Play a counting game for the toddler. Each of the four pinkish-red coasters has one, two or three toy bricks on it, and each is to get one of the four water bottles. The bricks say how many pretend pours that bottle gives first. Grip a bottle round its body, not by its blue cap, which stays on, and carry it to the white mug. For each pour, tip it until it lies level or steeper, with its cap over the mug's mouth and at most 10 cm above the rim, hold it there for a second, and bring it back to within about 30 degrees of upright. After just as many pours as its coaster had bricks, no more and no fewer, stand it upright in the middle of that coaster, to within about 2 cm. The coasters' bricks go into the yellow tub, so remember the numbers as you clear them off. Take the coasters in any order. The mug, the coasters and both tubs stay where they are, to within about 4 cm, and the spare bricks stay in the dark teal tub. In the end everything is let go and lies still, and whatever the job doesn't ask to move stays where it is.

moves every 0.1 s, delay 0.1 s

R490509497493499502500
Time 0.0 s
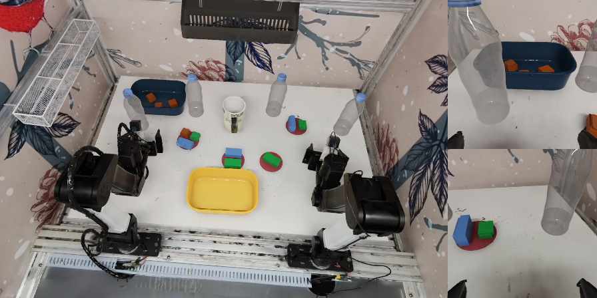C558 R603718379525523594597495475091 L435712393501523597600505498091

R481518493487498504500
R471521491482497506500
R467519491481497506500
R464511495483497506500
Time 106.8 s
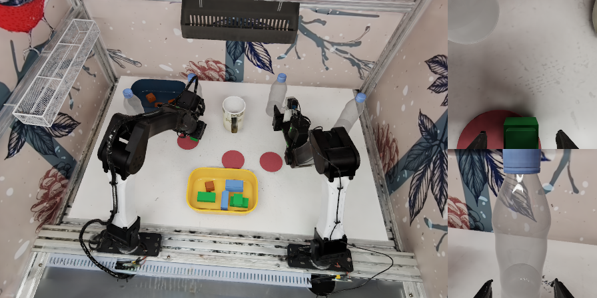C558 R567714429485500599599498515048 L478732405518591537591499459055

L497518494
L497515493
L497513493
L497512492
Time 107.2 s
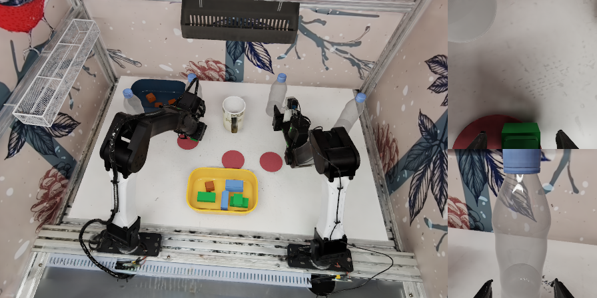C558 R567714429485500599599498515048 L478733406518591537591499459055

L497511492
L496511492
L496511491497500502500
L497509492
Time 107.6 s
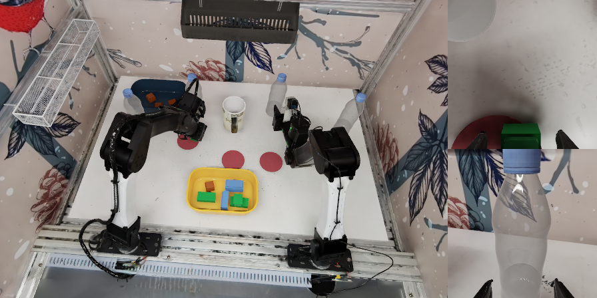C558 R567714429485500599599498515048 L478735405518592536591499459055

L498506495
L500502498
hold
hold
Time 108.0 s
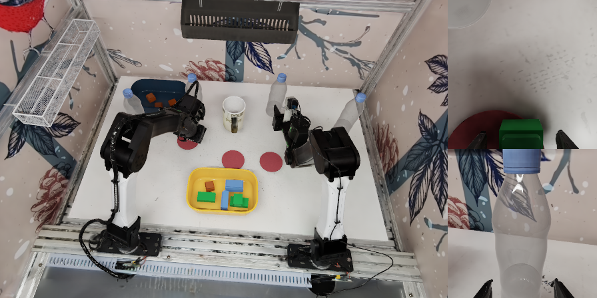C558 R567714429485500599599498515048 L478736404517592535591499459055

hold
L500500499500500500460
L500500499500500500460
L500500499500500500463
L500500499500500500471
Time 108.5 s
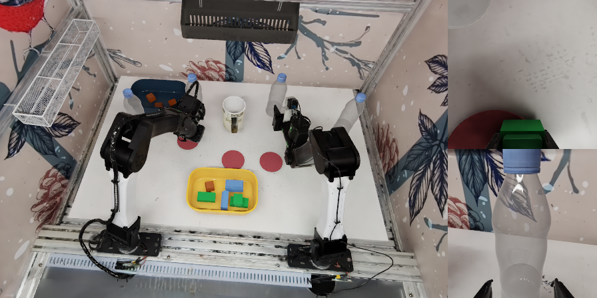C558 R567714429485500599599498515048 L477736404517592535591499459031

L499500500500500500471
L499500500500500500471
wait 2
L499484498
L499469496499500500490
L500456484498497502490
L501443475497495502490
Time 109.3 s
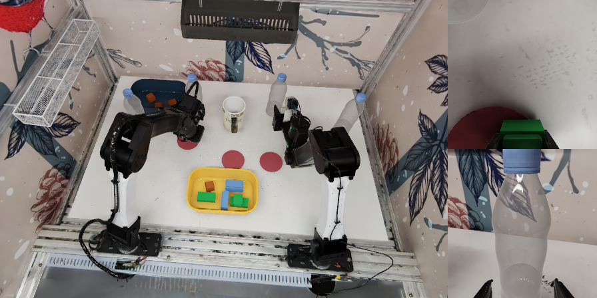C558 R567714429485500599599498515048 L476735402515594532591499459031

L503442469499492502490
L506449464500490501490
L504461462499488502490
L502471458498487502490
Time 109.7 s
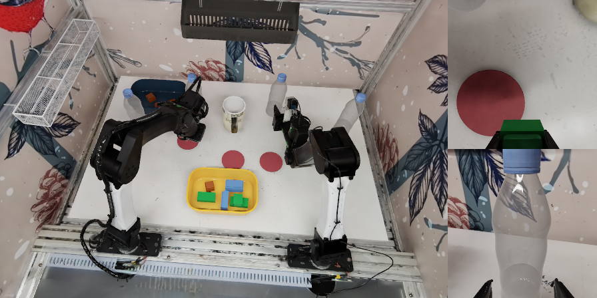C558 R567714429485500599599498515048 L480720392513594532593500463031

L500478455497487503490
L500479456498487502490
L501477458500488502490
L502477459501488501490
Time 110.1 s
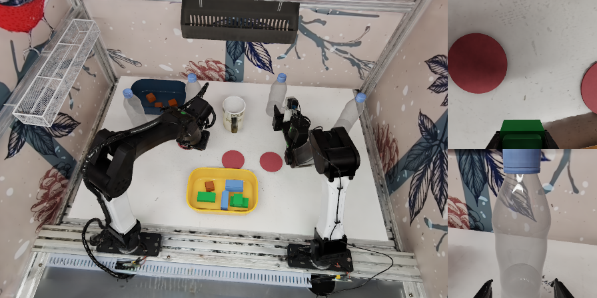C558 R567714429485500599599498515048 L483715378508595531595502469031

L502478461501488501490
L505481460503488500490
L507484461504488499490
L506486464504488499490
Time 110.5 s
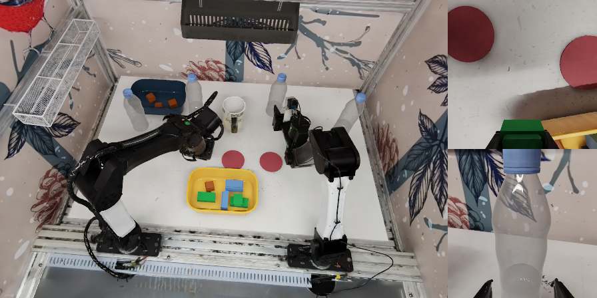C558 R567714429485500599599498515048 L487711365507594532597502474031

L508495468505488497490
L509503470505487496490
L510510472505487496490
L511515480505488495490
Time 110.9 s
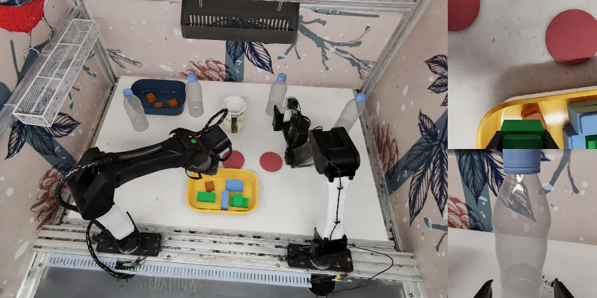C558 R567714429485500599599498515048 L491714352506594534598501479031

L508517490506488495490
L505519496505489496490
L504517500505490497490
L503515502504492498490
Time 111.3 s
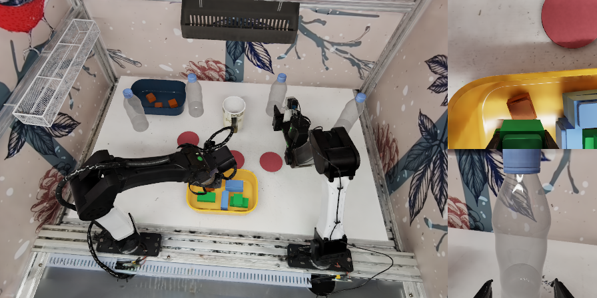C558 R567714429485500599599498515048 L494721347506593536599499486031

L501513502503495499490
L499510504503496499490
L498508504503496500490
L498508504503496501490
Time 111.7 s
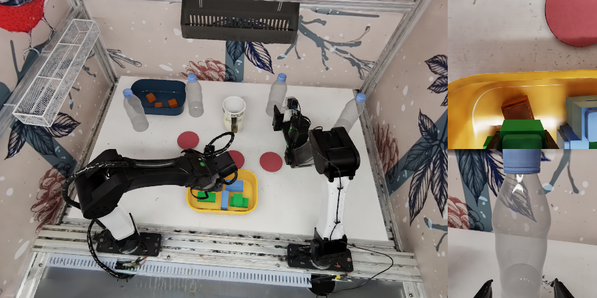C558 R567714429485500599599498515048 L494726347507593537599498488031

L497508503502497501490
L497508502502497501490
L496507502502497501490
L497504502502497501490
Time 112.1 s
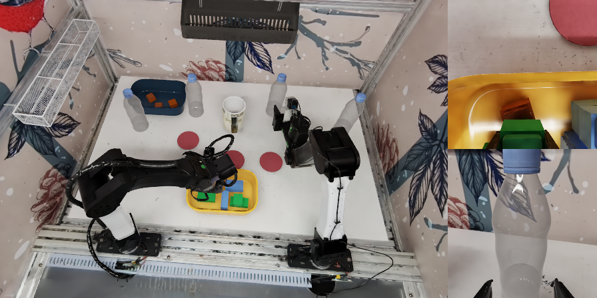C558 R567714429485500599599498515048 L494729347506593537599498488031

L497502503502498501490
L497500503502498501490
L497499502502498501490
L497499502502498502490
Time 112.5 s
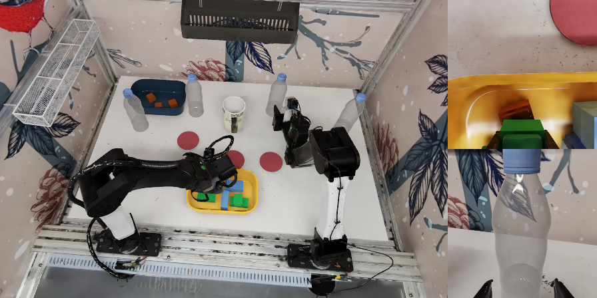C558 R567714429485500599599498515048 L494729347507593537599497489031

L496499502502498502490
L496499502501498502490
L497499501
L498500500
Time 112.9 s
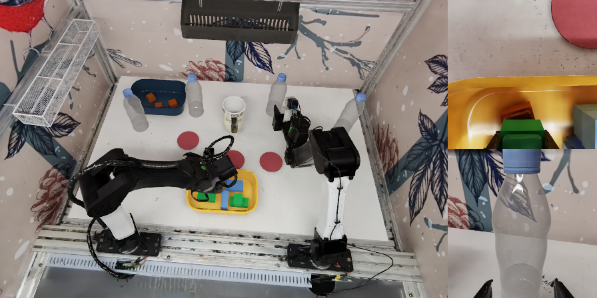C558 R567714429485500599599498515048 L494729348506592539599498490031

hold
hold
hold
L501498500
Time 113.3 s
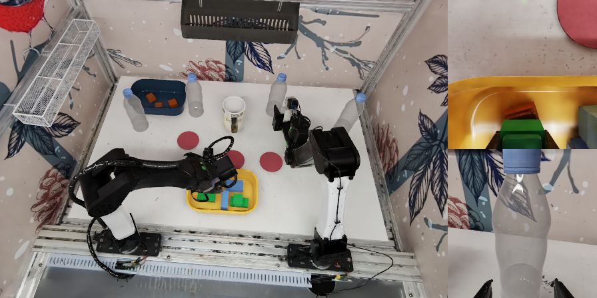C558 R567714429485500599599498515048 L493730347504592538600500491031

L502498501
L502498501
L503498501
L502498501
L502498501
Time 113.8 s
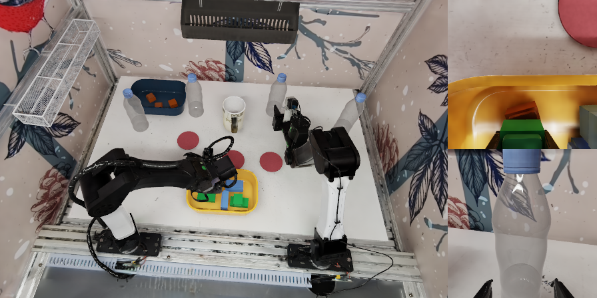C558 R567714429485500599599498515048 L493729347504592538600500491031

hold
hold
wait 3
R500500499500500500540 L500500500500500500540
R500499500500500500540 L500500500500500500540
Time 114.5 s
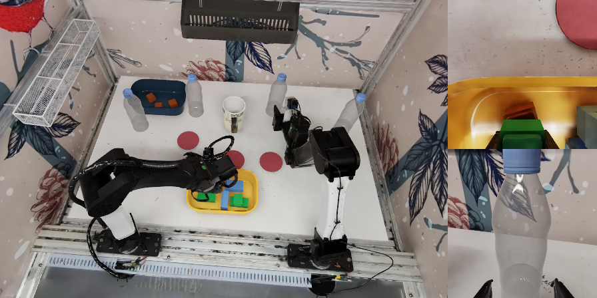C558 R567714429485500599599498515067 L493729348504592538600499491036

R500500500500500500523 L500500500500500500537
L500500500500500500507
hold
hold
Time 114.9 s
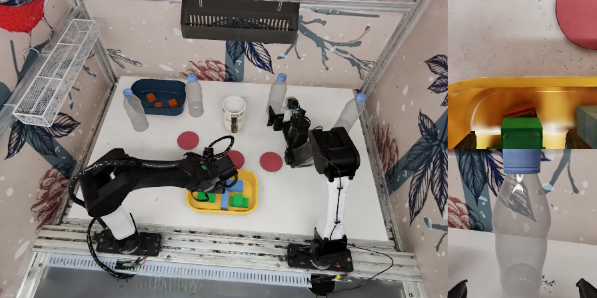C558 R567714429485500599599498515090 L493729348504592538600499491071

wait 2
R497502514 L499489499
R494504529498500500500 L497477498499500501500
R493506535 L496472498
R493511537497500500500 L498464503502500498500
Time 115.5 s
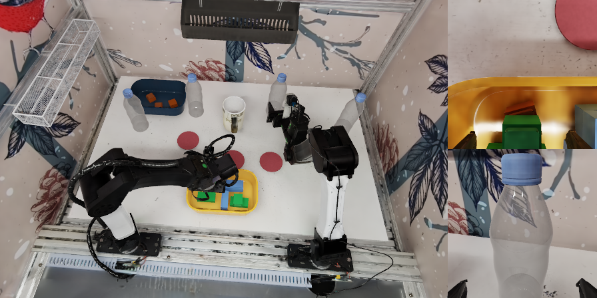C558 R566711436485497599599498515090 L494725348504592538600500491071

R493515535496500500500 L498460507503500496500
R493515535496500500500 L498460510504500496500
R496513523496500500500 L499463521508501493500
R498511511496500500500 L498468531511501491500
